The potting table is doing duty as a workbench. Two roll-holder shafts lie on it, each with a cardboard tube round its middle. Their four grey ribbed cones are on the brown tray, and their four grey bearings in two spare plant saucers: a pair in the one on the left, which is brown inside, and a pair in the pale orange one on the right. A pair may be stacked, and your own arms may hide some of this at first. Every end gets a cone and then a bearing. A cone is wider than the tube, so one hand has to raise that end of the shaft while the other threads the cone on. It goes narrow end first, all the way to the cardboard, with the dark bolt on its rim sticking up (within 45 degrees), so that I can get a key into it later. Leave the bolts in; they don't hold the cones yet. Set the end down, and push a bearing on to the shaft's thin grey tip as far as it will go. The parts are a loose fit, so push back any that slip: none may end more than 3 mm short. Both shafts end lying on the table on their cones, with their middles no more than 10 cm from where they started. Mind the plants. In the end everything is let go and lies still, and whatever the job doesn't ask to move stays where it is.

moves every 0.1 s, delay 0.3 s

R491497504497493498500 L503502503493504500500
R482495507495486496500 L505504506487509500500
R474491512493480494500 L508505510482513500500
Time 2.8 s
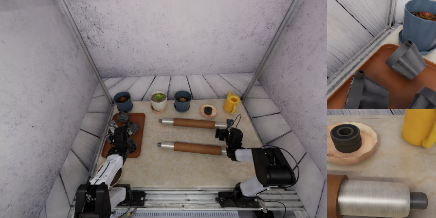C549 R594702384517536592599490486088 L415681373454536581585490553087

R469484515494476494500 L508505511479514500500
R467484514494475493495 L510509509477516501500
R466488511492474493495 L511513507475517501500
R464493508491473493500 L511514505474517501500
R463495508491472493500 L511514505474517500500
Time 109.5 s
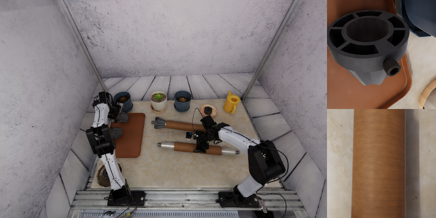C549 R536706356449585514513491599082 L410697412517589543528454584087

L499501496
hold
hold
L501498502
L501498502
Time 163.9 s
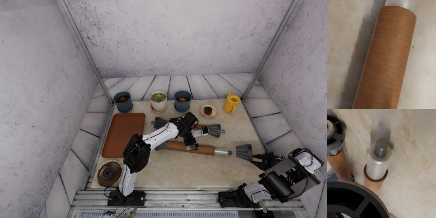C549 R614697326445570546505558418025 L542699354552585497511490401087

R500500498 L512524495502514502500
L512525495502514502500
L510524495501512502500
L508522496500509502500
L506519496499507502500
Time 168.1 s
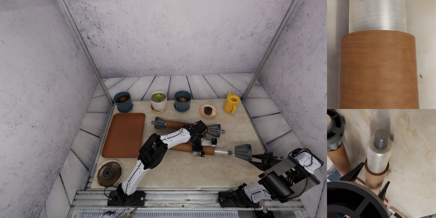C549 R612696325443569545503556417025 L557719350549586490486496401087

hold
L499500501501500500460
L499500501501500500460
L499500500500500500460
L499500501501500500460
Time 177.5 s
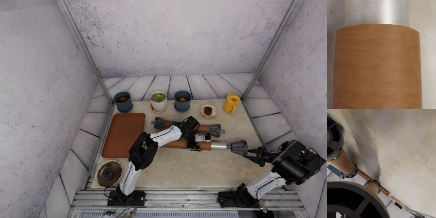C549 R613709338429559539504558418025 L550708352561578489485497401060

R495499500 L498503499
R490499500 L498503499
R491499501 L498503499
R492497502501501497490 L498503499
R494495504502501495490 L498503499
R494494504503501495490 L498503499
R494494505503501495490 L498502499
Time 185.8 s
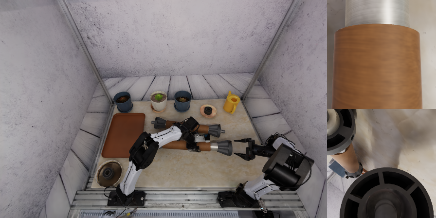C549 R600704346430560539504557418067 L549710351559579487487494401060

L500498501
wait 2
R495502500
R491505500
R488505501
R488503503
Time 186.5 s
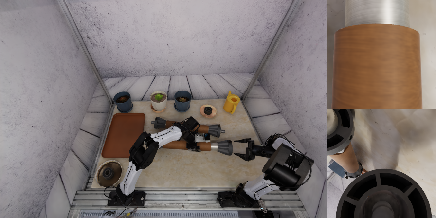C549 R600704346430560539503557418067 L550710352560579487487494401060

R490500505
R491500506
R488500506
R483501505
R481501504
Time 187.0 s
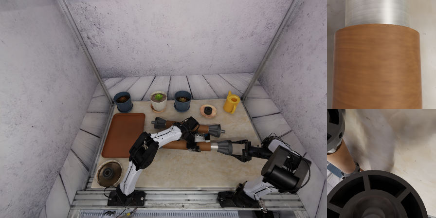C549 R596706345430561538503556417067 L550710352560579487487494401060

R483501504
R488500505
R493500505
R494499505
R493499504
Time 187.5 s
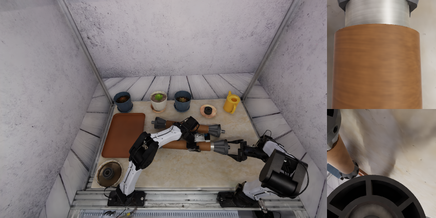C549 R591707346430561538504557418067 L550709352560579487487494401060

R491499504
R490499504
R493499503
R496499503
R498498503
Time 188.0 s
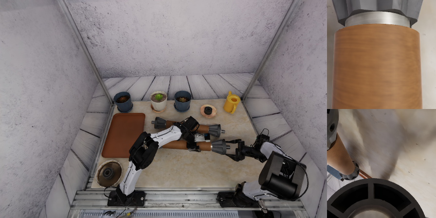C549 R588708347431561539503556417067 L550709352560579487487494401060

R499498503
R499498502
R499498502
R499498502
R499498502
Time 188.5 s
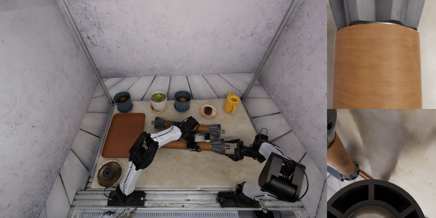C549 R586708347431561539503556417067 L550709352560579487487494401060

R499498501
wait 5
R507499499501503500500
R514499498501506500500
R520499497501509500500
R523500496501510499500
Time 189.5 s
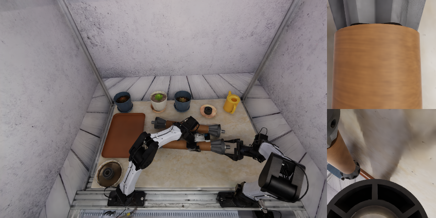C549 R586708348430560539503557418067 L550709352560579487487494401060

R521491495505509496500 L498503501
R518483495509508493500 L498505501500499502490
R515471496514506490500 L497509501500499503490
R512465497517505488500 L495513502500499505490
R507462498518503487500 L494517501500499506490
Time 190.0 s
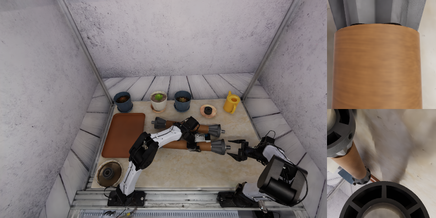C549 R593705347436559549495561421067 L550709351560579487486495401060

R504461499518501486500 L493520501500499507490
R506471508513499484500 L492524502500499508490
R510480518509497481500 L491527502500498509490
R517493532503496477500 L489531503499498510490
R523503541499496472500 L488534503499498511490
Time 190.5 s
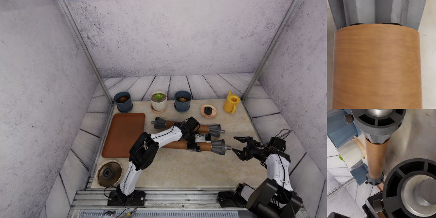C549 R595689347447554566502578438067 L550709351560579489485497401060

R527511547497497469500 L488533503498498510490
R529514549497498467500 L488533503498498510490
R526510536499501473500 L488533502497498510490
R524509538500501473500 L488532502497497510524
R523510541501501472500 L488532502496497510524
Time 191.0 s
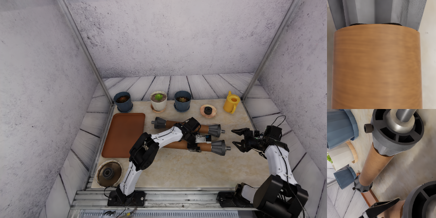C549 R596686358453564561525576440067 L550710351558581490485499401060

R520507539501500476500 L488532502496497510522
R520508543502500474500 L476548493490496516500
R521504531503502480500 L469563484486496521500
R519501524503502484500 L469563483485496521500
R518503529503502482500 L472558485487496519500
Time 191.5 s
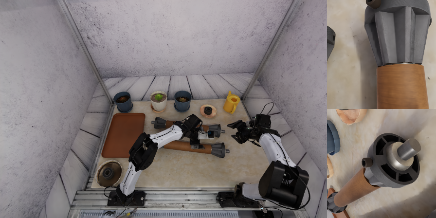C549 R597690369465575556544566440067 L556701356566575497483511402082

R517502530503501482500 L477545487489497516500
R513505542503500478500 L483525491492497510500
R513507548503500475500 L490506495496498505500
R514505545504500476500 L495497497
R514505547504500474500 L495484499501499499500
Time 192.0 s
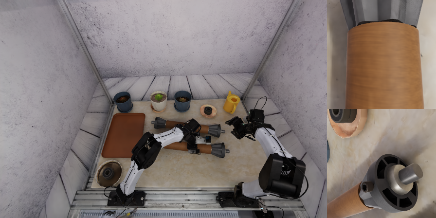C549 R598692378476580555556557441067 L550716352555583491485499401083

R515505548505501473500 L493473500502499497500
R514504546505501475500 L494468501503499495500
R510506547505501475500 L495454504505499492500
R509506548505501473500 L496445505507499491500
R510504545505502475500 L497449504507499491500
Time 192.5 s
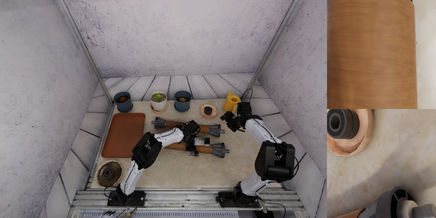C549 R596694390489584554570545444067 L547719351551585489487495401083

R506504545506501475500 L495450501506498492500
R504505545507502474500 L492453500505496493500
R505504543507502476500 L491457501504496493500
R499505543507502475500 L487464500503492496500
R496505542508503475500 L484472499501488498500
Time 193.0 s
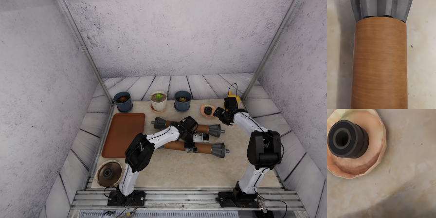C549 R590698405506583555582527450067 L545705352557582495489501401083

R495503542509503476500 L483479498499487499500
R492504542509503476500 L482482498498485500500
R491504542509503475500 L482482499497483500500
R493503541509504476500 L481483499498483501500
R501500529508505481500 L478483499497480502495
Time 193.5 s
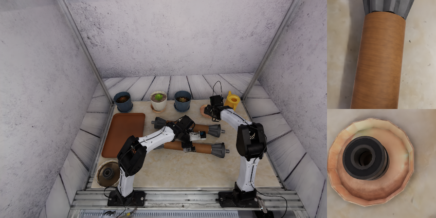C549 R581702418521578560589510456067 L539699351557582501500501400083

R510498518506506486500 L474484498496477503495
R518495512505506490500 L470485496495475503495
R519493512505506492500 L469486496494474504500
R517495512505506493500 L468487496495473504500
R517495512505506494500 L468488497495472504500
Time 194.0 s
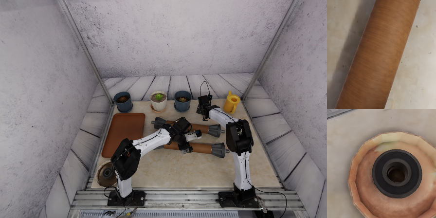C549 R572704426531570564591496459067 L531699350550586508523495403078

R515497510504505495500 L466490495496472504500
R513500506503504496500 L466489496496472503500
R508501503501503497500 L466489496497472503495
R502500501 L466489496498472503495
L465490496498471504500
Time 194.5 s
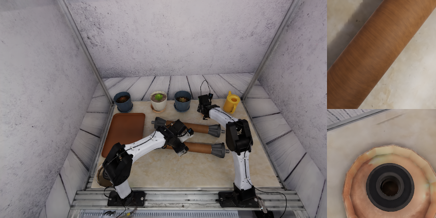C549 R575702428537566565590494456067 L519699348539591514553491416077

R498500499 L464491496499471504500
R497501499 L464492496499471504500
R497501499 L463492495500471504500
R498501499 L463492495500470504500
L462492496501470504500
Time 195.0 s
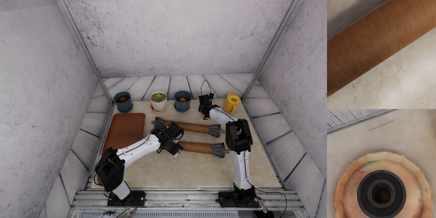C549 R577702429540565565588492454067 L507699346526594520578491438073

L461493496502470504500
L460493495502470505500
R499501499 L460493494502470505500
L460493495503470505500
L459494494503470506500
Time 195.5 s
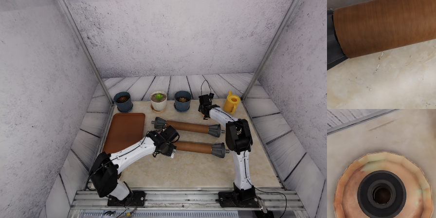C549 R577702429540565565588492454067 L495700344514596524594495466073

L459494494503470506500
L459494493504471506500
L458494493504471506500
L457494492504471507500
L457494492504471507500
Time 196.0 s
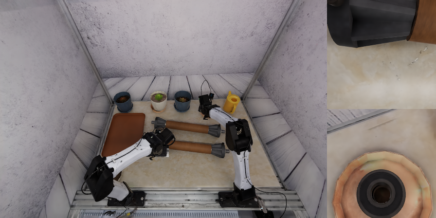C549 R577702429540565565588492454067 L480700341497596526600502503073

L457494491505471508500
L456494490505471508500
L456493490506472508500
L455493490506472508500
L455494490507472509500
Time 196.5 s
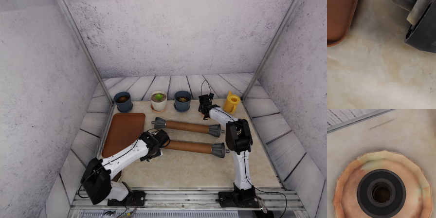C549 R577702429540565565588492454067 L467700339481595524592508537073

L455494489507473509500
L456494489507473510500
L455493488507474510500
L455492489508474511500
L455493488509475511500
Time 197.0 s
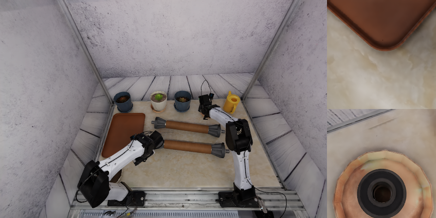C549 R577702429539565565589492454067 L452701335467592520573512567073

L455492487510476512500
L455492487510476513500
L455492487511476514500
L455492488511476514500
L455492487511477514500
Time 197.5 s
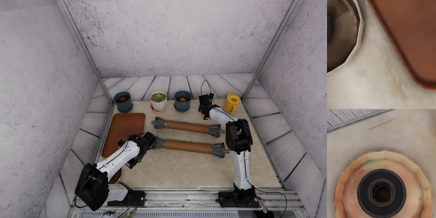C549 R577702429539565565589492454067 L438701332453587514546511588073

L455491487511477514500
L458493485510479513500
L464495484508481512500
L472495487507485510500
L479496487505489508500
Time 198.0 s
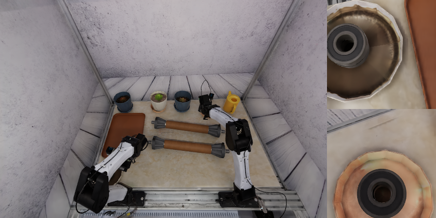C549 R577702429539565565589492454067 L422702327439579505513504599073

L483497487503491506500
L485498486502493505500
L487497488501494504500
L489496489501495504500
L490496490501496504500
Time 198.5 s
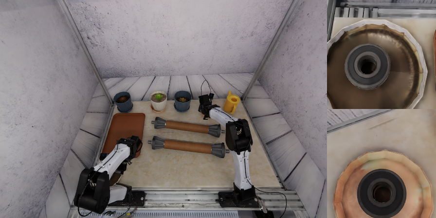C549 R577702429539565565589492454067 L414703321434575496494499600073

L490497489500496504500
L489497489500496504500
L491496491500497504500
L493494493500499504500
L494493495500500504500
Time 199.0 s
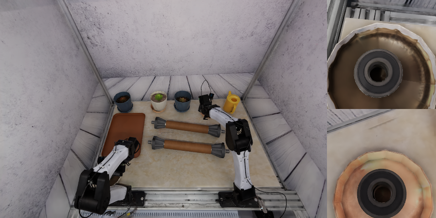C549 R577702429539565565589492454067 L412705318434575492486498599073

L494493495500501504500
L494493495500501504500
L494493495499501504500
L495494495499501503500
L496495495498500502500
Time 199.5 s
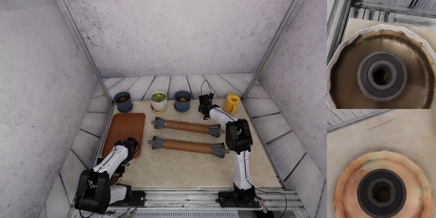C549 R577702429539565565589492454067 L411705317434575491484497599073

L497497496
L499498497
hold
hold
hold
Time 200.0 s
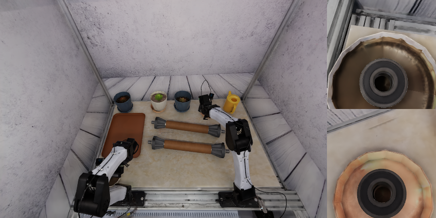C549 R577702429539565565589492454067 L410703316432573491484497599073

hold
hold
R505508508500500500508 L492510502
R509515515500500500508 L485518502
R507516515500499500505 L485518503
R510518515 L487518507502503500500
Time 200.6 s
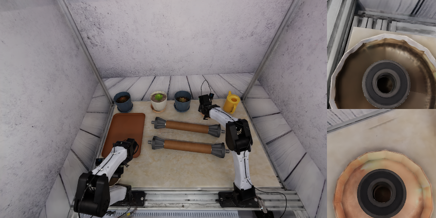C549 R577703429539565565589492454069 L410703316432572490484498599073

R510514514 L488516511503504500500
R507509516 L487517509503503501500
R505504512 L491512509503503501500
R503505509 L493511510503503501500
R503505508 L494510509503502501500
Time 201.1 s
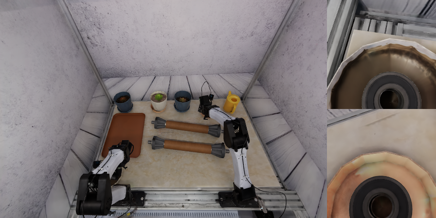C549 R579710433540566563588491454075 L404710314433573487482500598073

R503506508 L494511506
R504507508 L494511505
R504506506 L495509505
R503505506 L496509505
R503505505 L497510505
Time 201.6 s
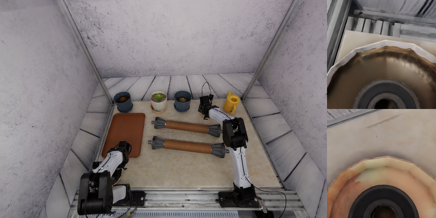C549 R580713436539566564589491455075 L402714315432573489483499599073

R503504505 L498509505
R503503504 L498507504
R503502503 L499505504
R503502503 L500505503
R503502502 L500505503
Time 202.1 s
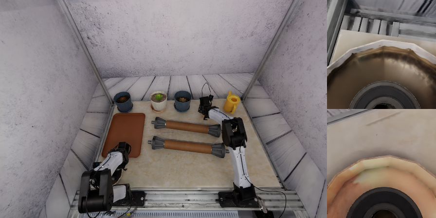C549 R580715437539566564589492455075 L401716315431572490484498599073

R503502502 L500505502
R503502501 L500504502
R502502501 L500502502
R500502500
R499502499
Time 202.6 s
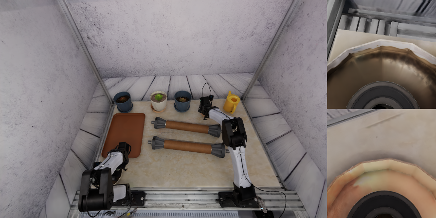C549 R580715437539565565589492455075 L401717316431572490484498599073

hold
hold
hold
R499500499500500500460 L501500499500500499460
R499500499500500500460 L501500499500500499460
R499500499500500500460 L501500499499500499460
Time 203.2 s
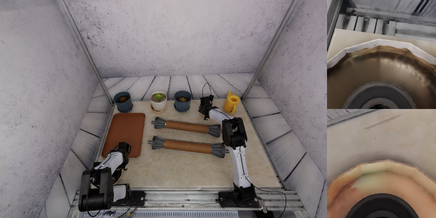C549 R581716438539565565589492455075 L401717316431572491484497599073

R499501499500500500460 L501500499499500499460
R500501499500500500460 L501500499499500499460
hold
hold
hold
